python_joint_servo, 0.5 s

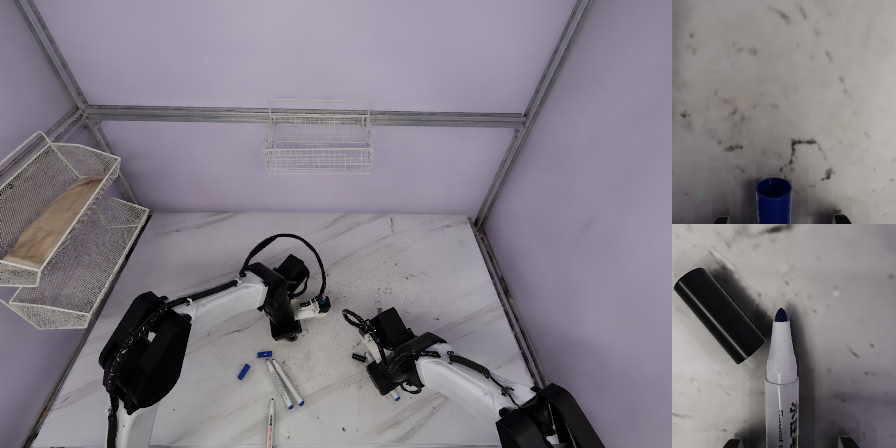R joints 26 82 39 -33 -1 -6, 232 -182 14, 20 13 -97, 54 -84 0, 40. L joints -35 122 89 -50 6 40, 343 43 14, 4 -15 -99, -97 -24 0, 40. Camera -43 -49 823, 68 -3 -73, -1 -100 2
right.servo_j([0.456, 1.425, 0.677, -0.571, -0.025, -0.101])
right.gripper.move(0.040)
left.servo_j([-0.611, 2.124, 1.562, -0.880, 0.096, 0.703])
left.gripper.move(0.040)

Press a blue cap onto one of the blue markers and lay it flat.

right.servo_j([0.462, 1.438, 0.662, -0.531, -0.023, -0.086])
right.gripper.move(0.041)
left.servo_j([-0.601, 2.119, 1.531, -0.854, 0.105, 0.707])
left.gripper.move(0.041)
